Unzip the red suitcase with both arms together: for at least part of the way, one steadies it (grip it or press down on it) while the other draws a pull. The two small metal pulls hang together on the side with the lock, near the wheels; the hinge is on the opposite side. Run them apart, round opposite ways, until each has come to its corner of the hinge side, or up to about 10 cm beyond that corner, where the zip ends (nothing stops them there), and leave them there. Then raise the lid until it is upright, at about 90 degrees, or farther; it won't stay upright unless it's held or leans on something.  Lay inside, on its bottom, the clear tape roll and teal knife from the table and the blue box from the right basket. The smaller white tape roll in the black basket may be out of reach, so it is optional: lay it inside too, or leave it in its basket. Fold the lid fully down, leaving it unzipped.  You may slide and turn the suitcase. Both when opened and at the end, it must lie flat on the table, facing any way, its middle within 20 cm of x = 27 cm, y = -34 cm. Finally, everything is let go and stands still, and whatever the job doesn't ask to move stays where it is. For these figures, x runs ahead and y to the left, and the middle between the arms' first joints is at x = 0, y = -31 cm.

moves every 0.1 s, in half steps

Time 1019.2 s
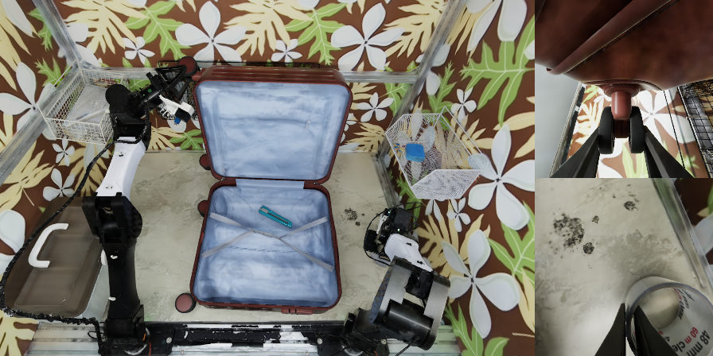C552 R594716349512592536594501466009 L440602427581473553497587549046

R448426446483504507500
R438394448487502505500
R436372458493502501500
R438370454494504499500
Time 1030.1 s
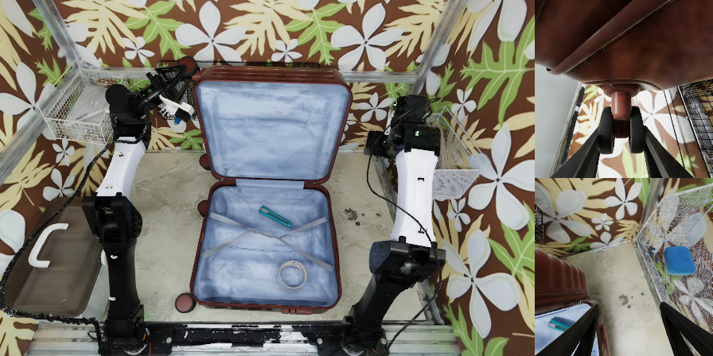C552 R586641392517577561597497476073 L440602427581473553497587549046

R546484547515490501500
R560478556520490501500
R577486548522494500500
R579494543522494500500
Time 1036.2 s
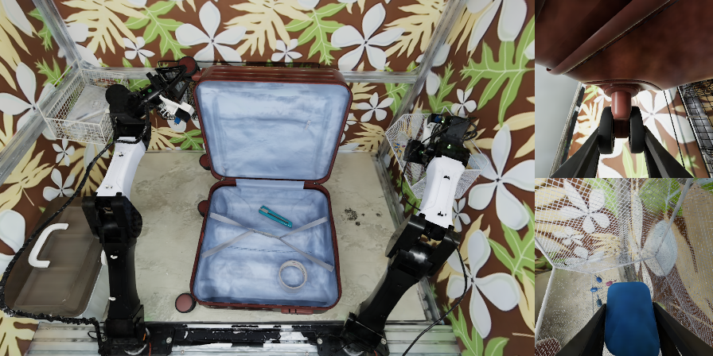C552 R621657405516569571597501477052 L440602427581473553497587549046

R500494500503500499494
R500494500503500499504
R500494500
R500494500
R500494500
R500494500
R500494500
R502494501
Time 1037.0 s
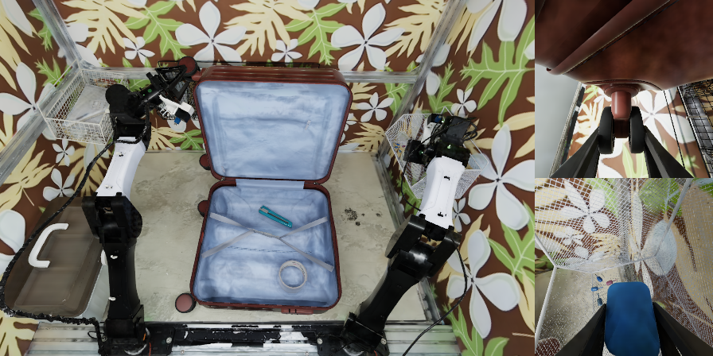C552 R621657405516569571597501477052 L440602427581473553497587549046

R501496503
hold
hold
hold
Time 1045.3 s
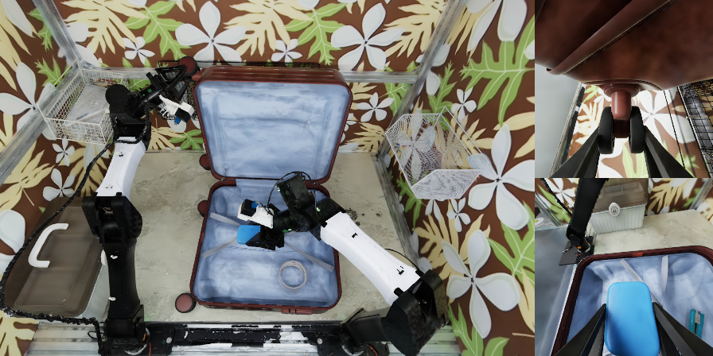C552 R485670336422563498503507600052 L440602427581473553497587549046

R433564470493470505500
R434578470494470504500
R442584474496474505500
R451574476496478505500
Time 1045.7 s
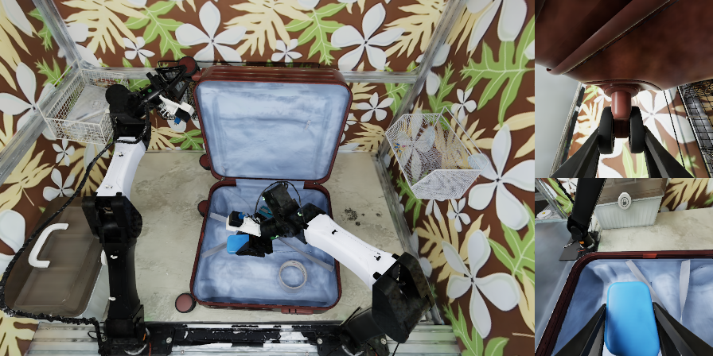C552 R478679333423563490494508600052 L440602427581473553497587549046

R460580481496482505500
R468584484497484507500
R474580485497486507500
R480588481494486504500
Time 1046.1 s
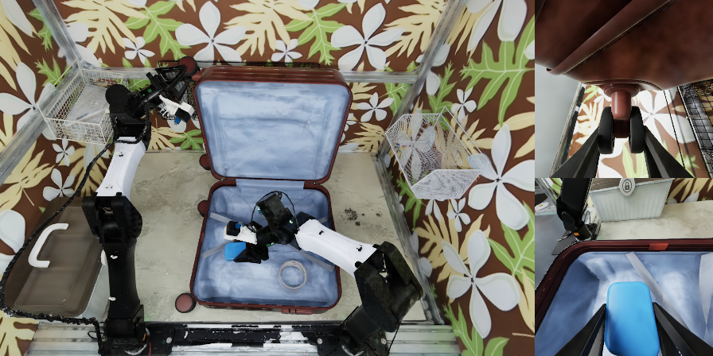C552 R475692333423563488491508599052 L440602427581473553497587549046

R483586481494488504500
R486584478494488504500
R486564478492488503500
R486554478492488503500
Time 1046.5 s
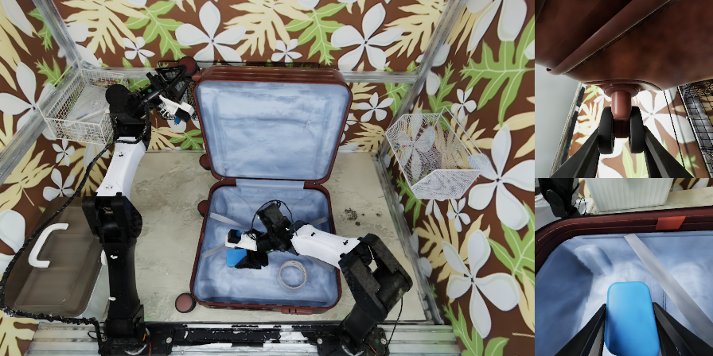C552 R475703333423563487490509599052 L440602427581473553497587549046

R488546479492488503500
R493552472491490500500
R497556470487490498500
R496548471489490499500
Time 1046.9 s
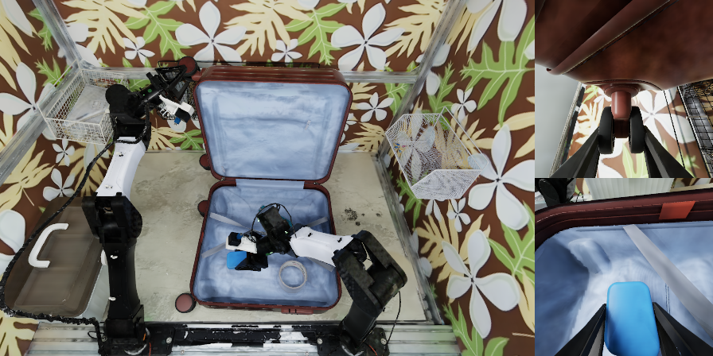C552 R475707332423563487490509599052 L440602427581473553497587549046

R493542474489490499500
R493538472489490499500
R496540471489490499500
R497542470488490497500
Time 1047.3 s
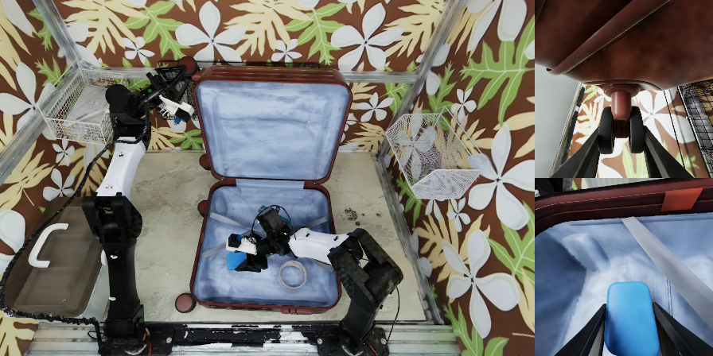C552 R475710332423563486490509599052 L440602427581473553497587549046

R497544470488490497500
R496538471487490498500
R496532471489490499500
R496528471489490499500
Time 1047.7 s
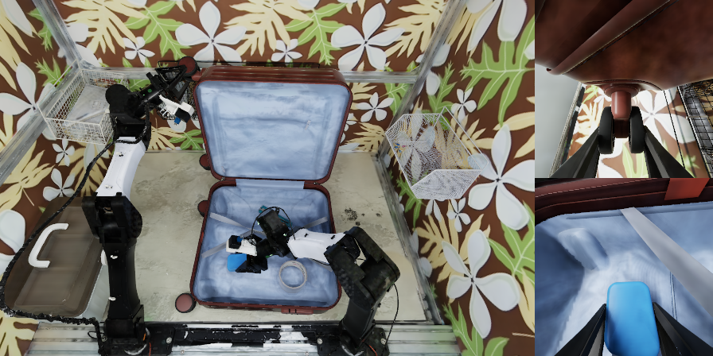C552 R475712332424563486490510599052 L440602427581473553497587549046

R496524471489490499500
R497524470487490498500
R497526470487490498500
R498522472490492497500
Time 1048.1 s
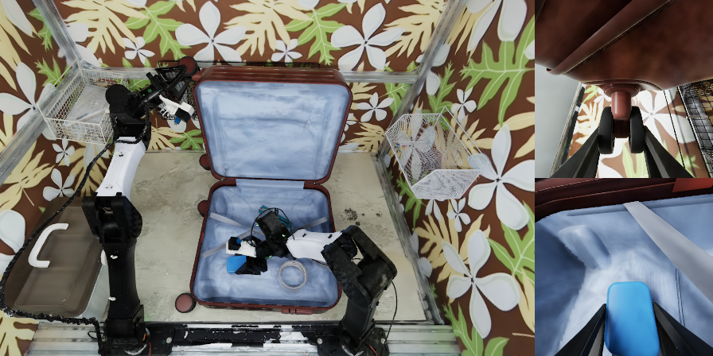C552 R475714331424563483488513598052 L440602427581473553496587549046

R501512480494494499500
R500502491
hold
hold
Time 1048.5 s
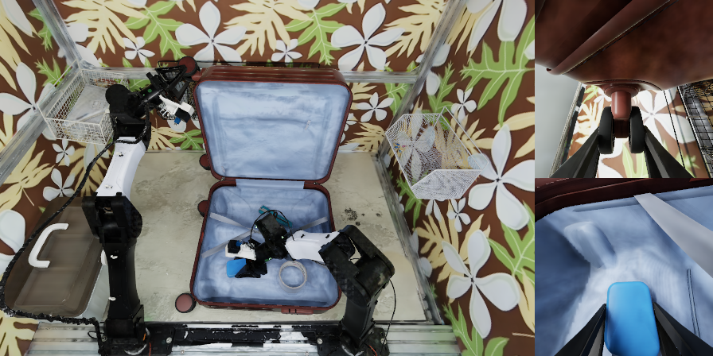C552 R475715329424562480486514598052 L440602427581473553496587549046

hold
hold
R502502501499500497521
R502502501501500498521
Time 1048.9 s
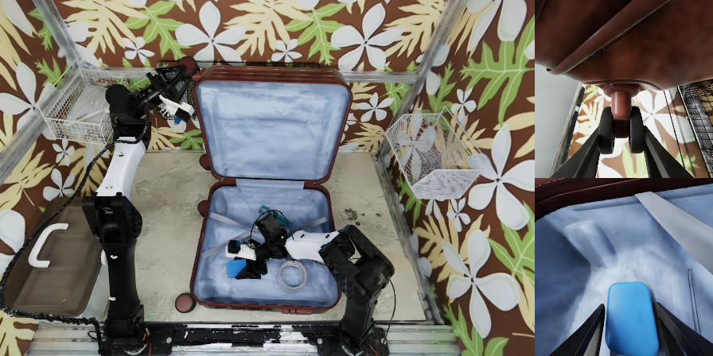C552 R475715329424562480486515598058 L440602427581473553496587549046

R501500503500500500515
hold
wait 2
R512466497495500496500
R527432491491500491500
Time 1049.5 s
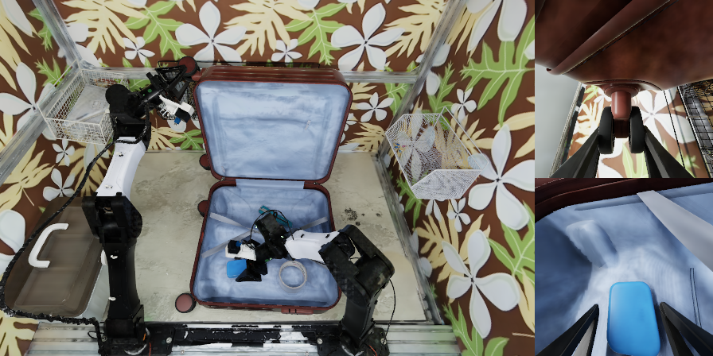C552 R475714328426563478485517597073 L440602427581473553496587549046

R528392489491500491500
R523360493495502496500
R521354503498506499500
R523366507500512500500
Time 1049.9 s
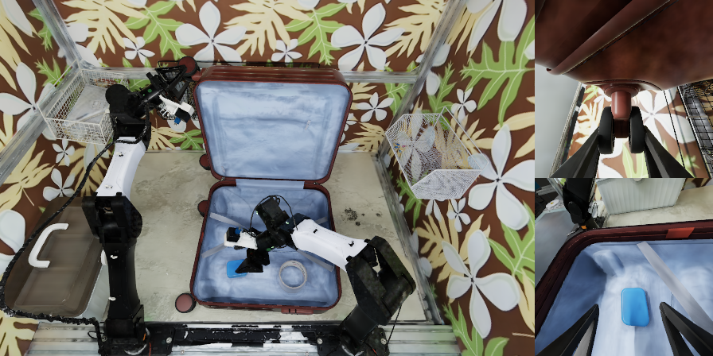C552 R476696329426564478486516598073 L440602427581473553496587549046

R545404517501524498500
R562432528502538496500
R580460537503548495500
R591480537502552492500
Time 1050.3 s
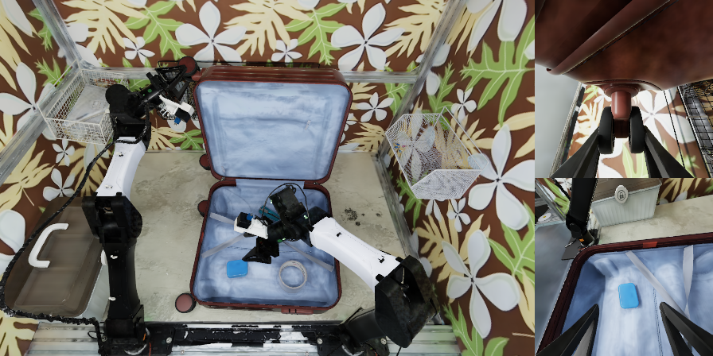C552 R485682333423563492501514599073 L440602427581473553496587549046

R572498526499542493500
R571500528501542494500
R576498530501544494500
R565496527503538495500
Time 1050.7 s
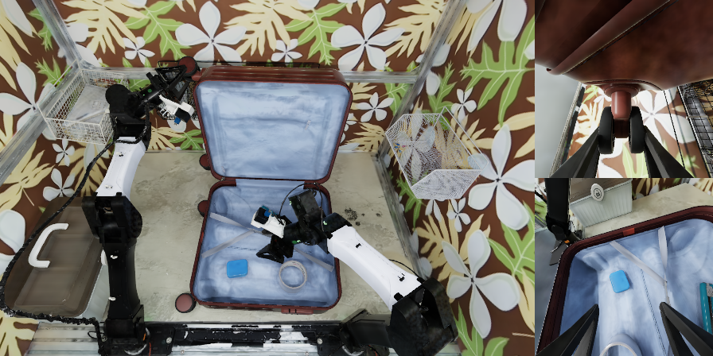C552 R495683336424565504519515597073 L440602427581473553496587549046

R565488531506538496500
R561492525504536495500
R562496523504536495500
R549496519504528495500
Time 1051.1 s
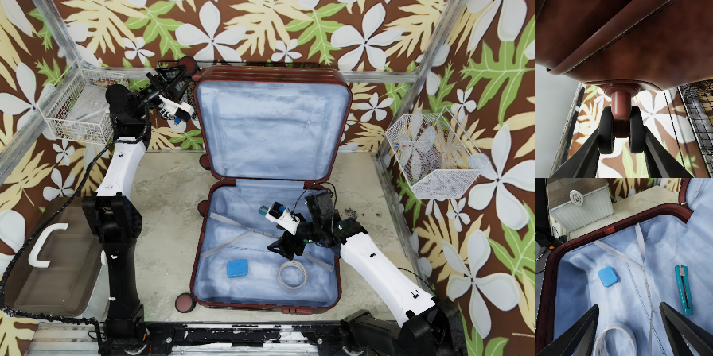C552 R504681340427566518535513593073 L440602427581473553496587549046

R541498516504524495500
R538500514502522496500
R540500515504522497500
R534496512504520497500
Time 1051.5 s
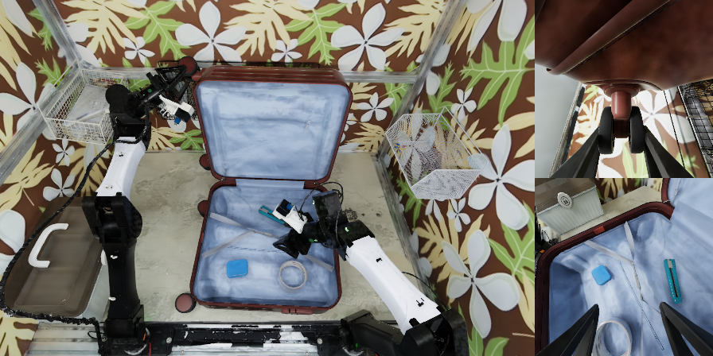C552 R510681343430566526544512589073 L440602427581473553496587549046

R531496510504518497500
R528496511504518497500
R528498511504518497500
R529498509504518497500
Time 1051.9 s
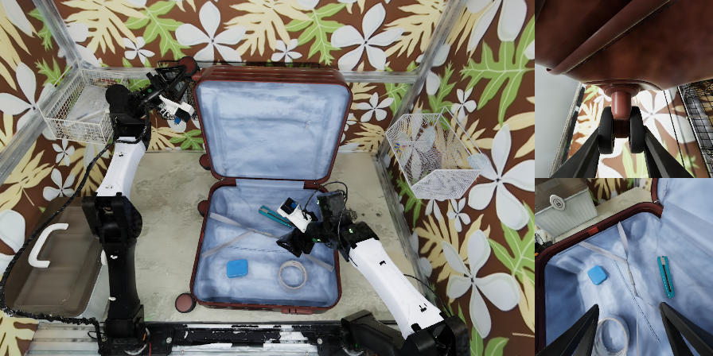C552 R513680344431566530549512586073 L440602427581473553496587549046

R525498508504516497500
R519498507504512497500
R515500505504510497500
R513500504503508499500
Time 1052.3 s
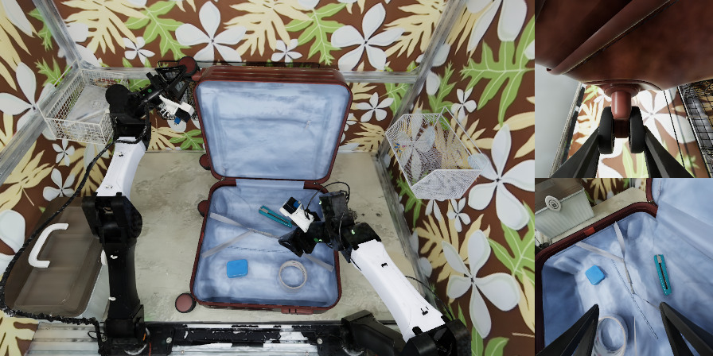C552 R514680344432567532551511585073 L440602427581473553496587549046

R512500503503508499500
R512500503503508499500
R507498503503506499500
R505496504
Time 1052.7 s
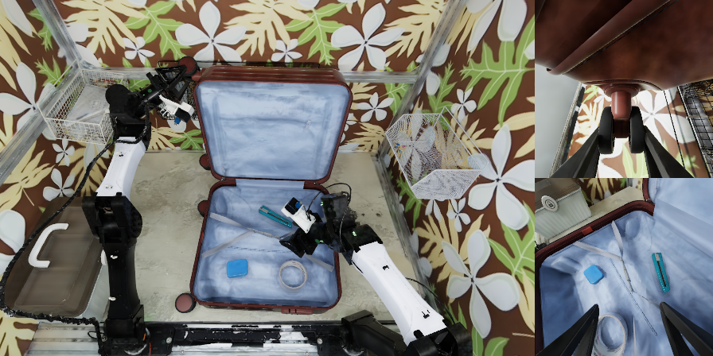C552 R515680344434567533553511584073 L440602427581473553496587549046

R502498505
R500498504
hold
hold
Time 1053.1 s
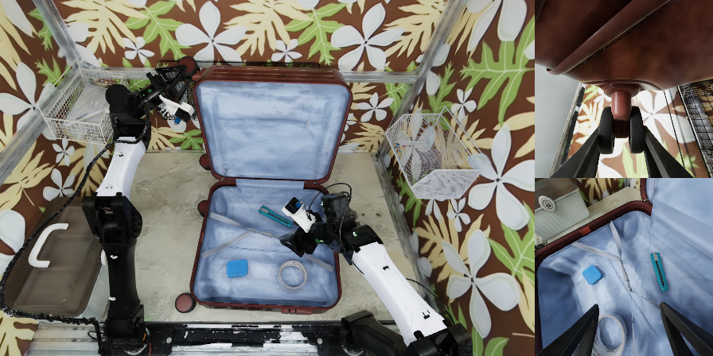C552 R516680344434567534554511583073 L440602427581473553496587549046

hold
hold
hold
R529498509501514498500
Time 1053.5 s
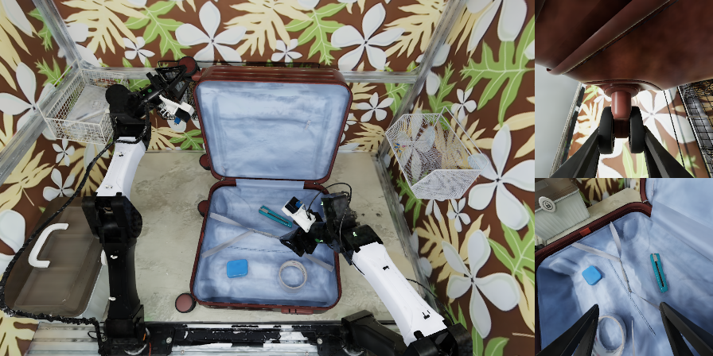C552 R516680345434567535555510583073 L440602427581473553496587549046

R558496522502530496500
R558496522502530496500
R563496522500534496500
R568502524497538496500
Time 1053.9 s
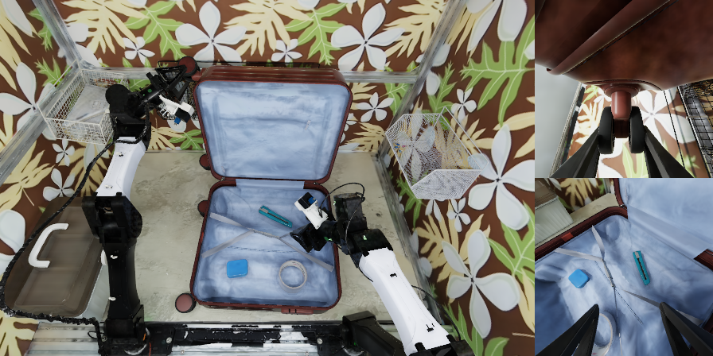C552 R526678349442566547568507573073 L440602427581473553496587549046

R559504520497532496500
R567502521497536496500
R568500524497538496500
R557502519497532496500
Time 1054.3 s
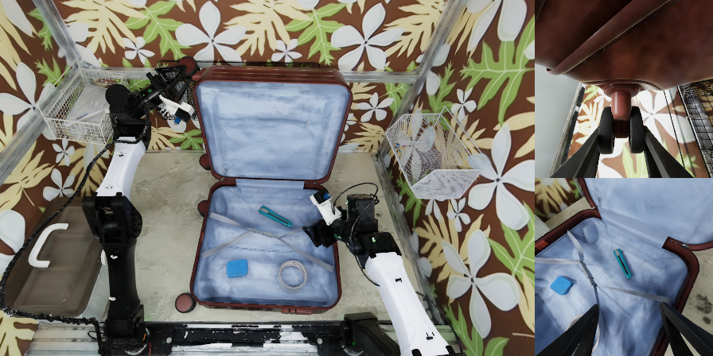C552 R535678352451567557579506561073 L440602427581473553496587549046

R565500522497536496500
R570498525500540496500
R560496522501534498500
R567492526502538496500
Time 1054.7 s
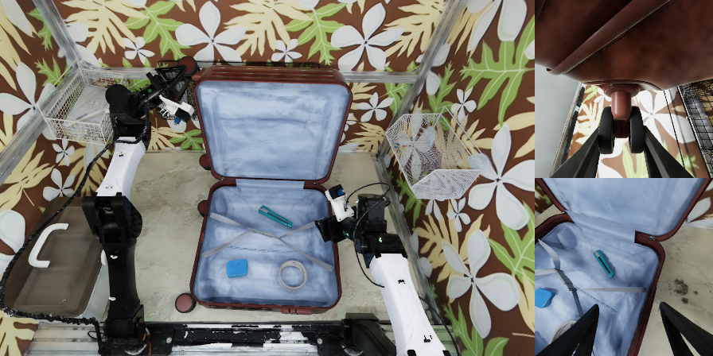C552 R547678356466568565591505542073 L440602427581473553496587549046

R573492529502540496500
R561492525502534496500
R567490530504536497500 L500500496494500499500
R574488536504540495500 L500502491489500499500
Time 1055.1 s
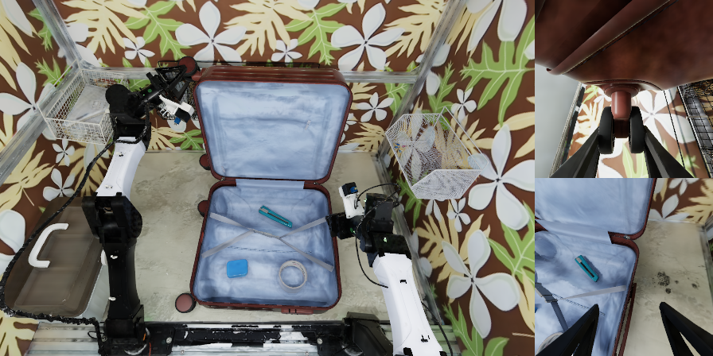C552 R555678358477568569596504527073 L440602427581473553496587549046

R564486533504534495500 L498502490489500499500
R569482536504538495500 L499498475479500498500
R577476539507540495500 L498496463470500499500
R567472537509536495500 L499496466470500499500
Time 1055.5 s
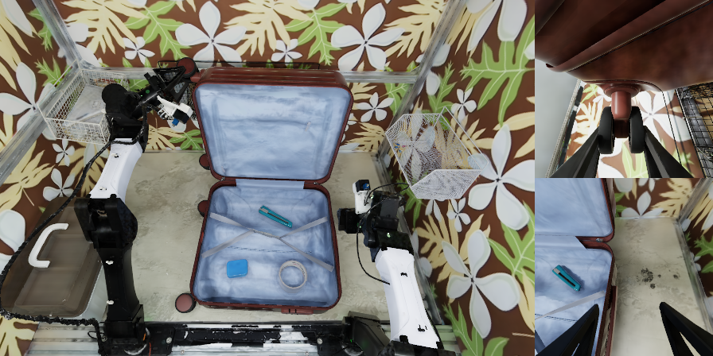C552 R567679362494569572600502506073 L440602423580477555496590544046

R569472536509536495500 L498494448465502499500
R568472538509536495500 L498490430461502499500
R563472535507532495500 L497490428461502499500
R544474528506522496500 L500494418461502499500
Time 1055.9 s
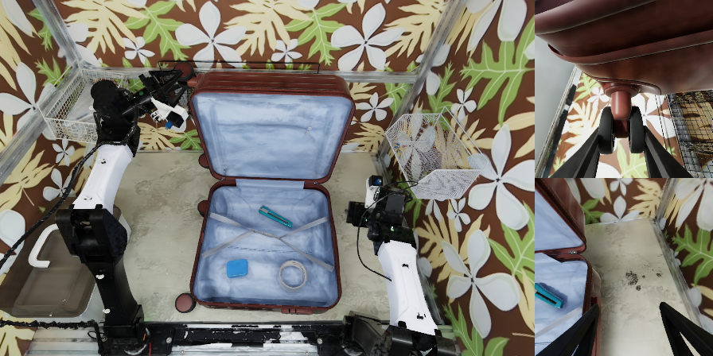C552 R576678365506569572600501490073 L440600415580485558496595530046

R524476520506512496500 L501498411463502498500
R513476515506506496500 L501500402463502498500
R509478513506504496500 L500504400463502498500
R508480515505504498500 L498510399463502498500
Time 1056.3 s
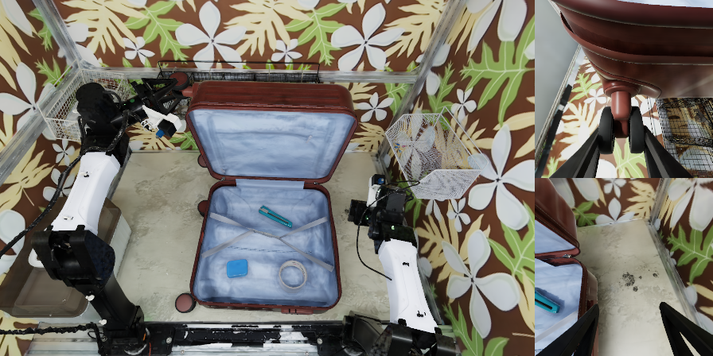C552 R578677365509568572599501487073 L439600401581494559496599517046

R506480514505502498500 L499512397463502498500
R505482513 L500518398461500497500
R504490506 L500524400461500497500
R501496503 L498526403461498497500
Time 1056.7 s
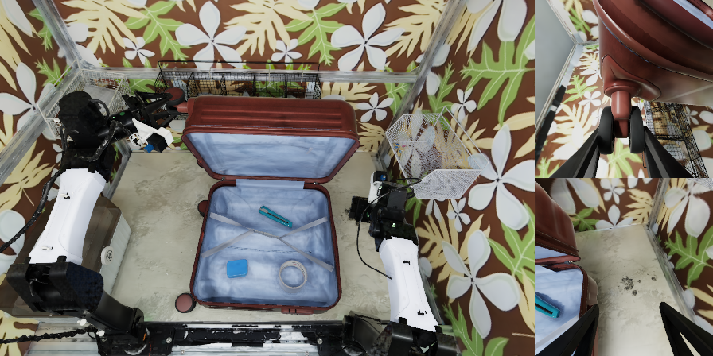C552 R578675367510567574599500486073 L439601386581502558495600502046

L498532403461496497500
L498538403461494497500
L499542406461494497500
L498544408461492499500
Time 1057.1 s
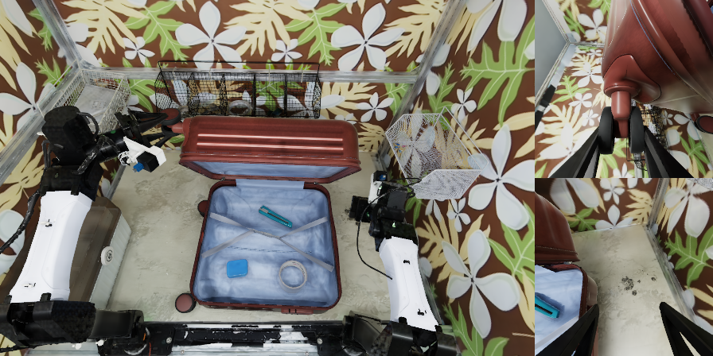C552 R578675367510567574599500486073 L438605372581511557495599488046

L498548412461492499500
L499550415462490500500
L499554415462490500500
L499558415464488500500
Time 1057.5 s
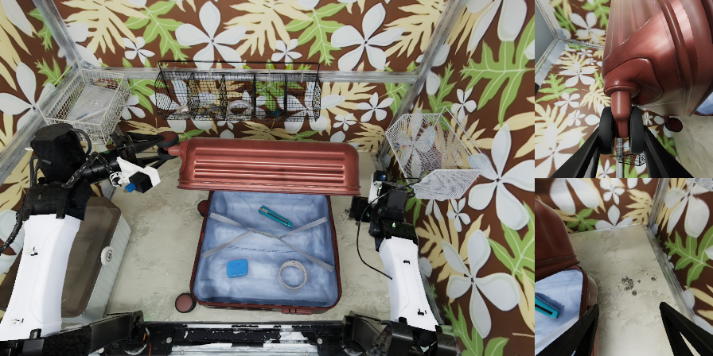C552 R578675367510567574599500486073 L438611358581520555494596473046

L499558420464488500500
L499562420464488500500
L498564421466488501500
L498564426466490501500
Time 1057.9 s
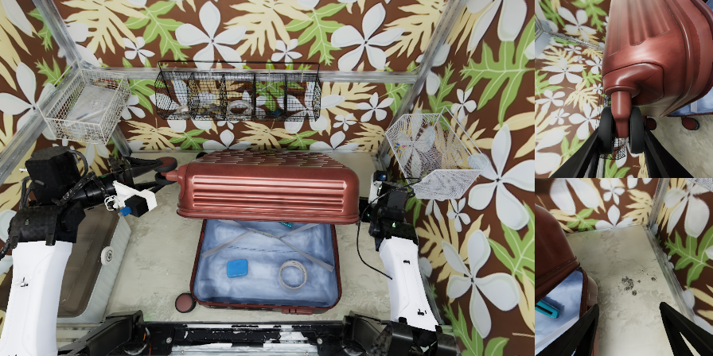C552 R578675367510567574599500486073 L438618347580527554494592462046

L498566426466490501500
L497566428468490502500
L498560430471488504500
L497562432473488505500
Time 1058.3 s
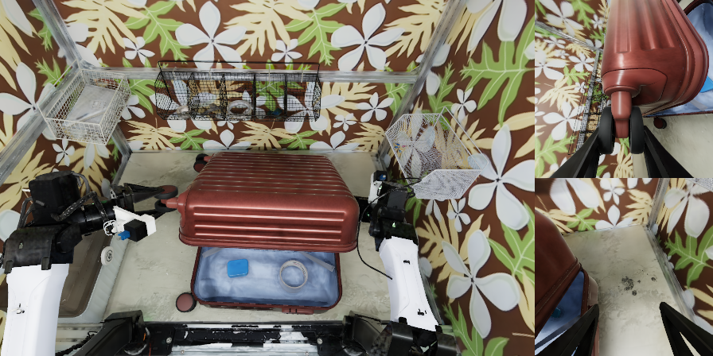C552 R578675367510567574599500486073 L438629334579537549494583445046

L496562436475488506500
L495558442479490506500
L493560446481490507500
L494560448483490507500
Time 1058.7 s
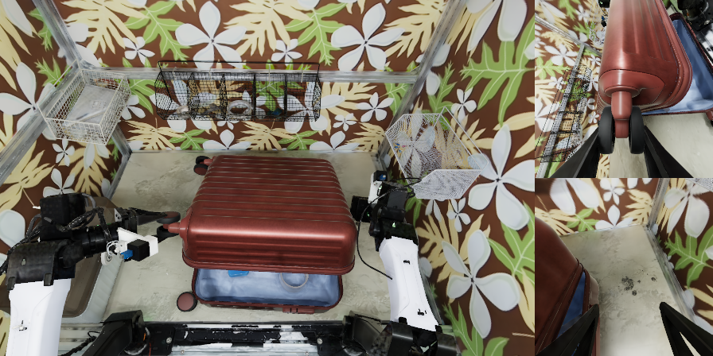C552 R578675367510567574599500486073 L438641324578546542494572431046

L492556452485490508500
L492556456485490508500
L492558461487490509500
L492552465491492509500
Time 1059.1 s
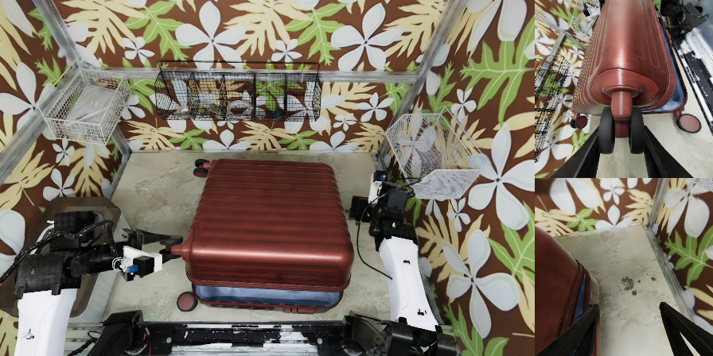C552 R578675367510567574599500486073 L438652317577553535494561421046

L491554469491492509500
L493550474494494508500
L492538480498494508500
L493532488503494508500
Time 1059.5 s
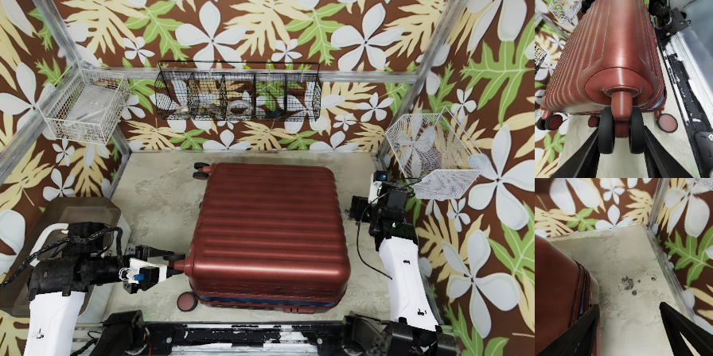C552 R578675367510567574599500486073 L438665311577559526494547412046

L493524492505494507500
L492524494507494508500
L491508500510494507500
L492504503512494508500
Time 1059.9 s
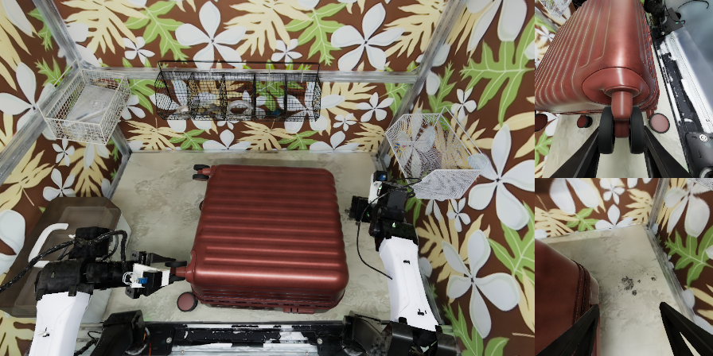C552 R578675367510567574599500486073 L438670309577560523494542410046

L493502501512494508500
L494508499510494507500
L493506501512494508500
L492504503512494508500
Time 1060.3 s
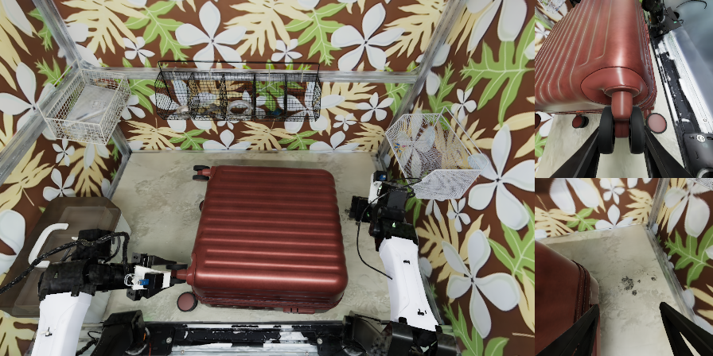C552 R578675367510567574599500486073 L438673308577561521494540409046

L492502503510494507500
L493508501508494506500
L493508501507494508500
L493508501507494508500
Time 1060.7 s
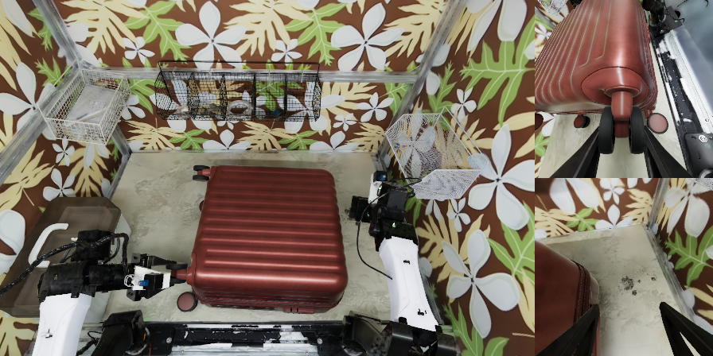C552 R578675367510567574599500486073 L438673308577560522494542409046

L493508501505494507500
L493508501505494507500
L493508501505494507500
L493508501505494507500
L493508501505494507500
L493508501505494507500
L493508501505494507500
L493508501505494507500
L493508501505494507500
L493508501505494507500
L493508501505494507500
L493508501505494507540
L493508501505494507540
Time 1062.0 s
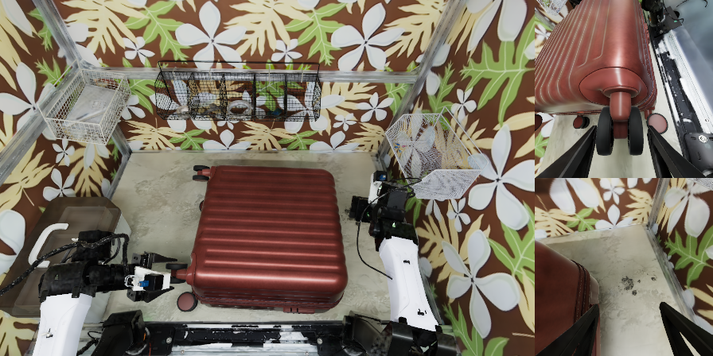C552 R578675367510567574599500486073 L438673308577560522493541409073

L493504501505492507527
L491500505507492508500
L490502506503492508500
L490504506499494506500
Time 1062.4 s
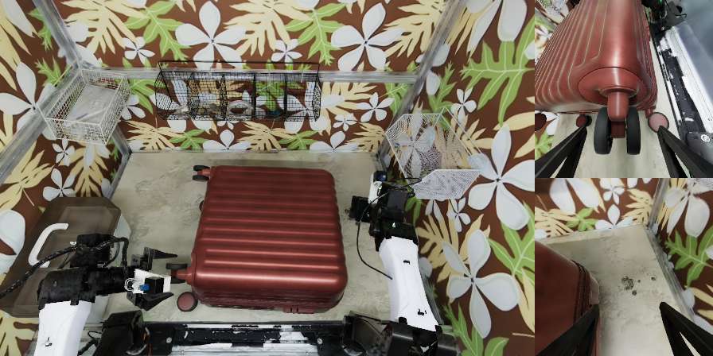C552 R578675367510567574599500486073 L438673308575561525494544411088

L493504505498496504500
L496500503
L508482493508504497500
L519464480517512493500
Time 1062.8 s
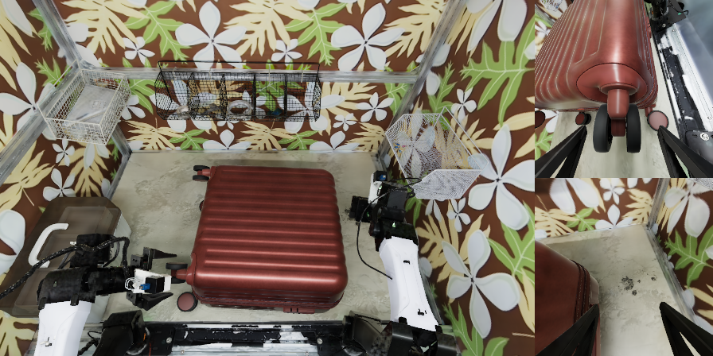C552 R578675367510567574599500486073 L438674308575562525494544411088

L525448472527516491500
L530436466533520487500
L533432460534522485500
L533434456532524484500
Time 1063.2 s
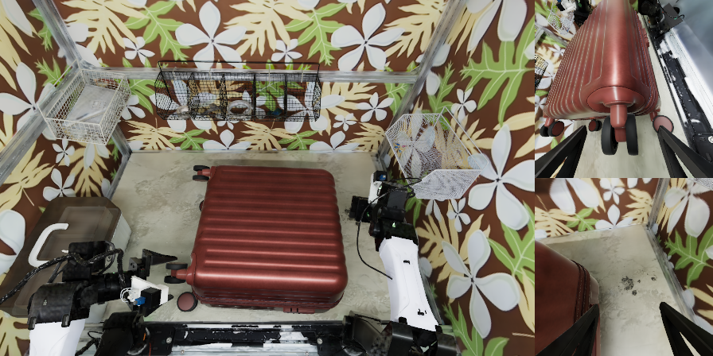C552 R578675367510567574599500486073 L441667304578556528489557419088

L531434450532524484500
L530434448534526485500
L523450458526520488500
L516466472515514492500
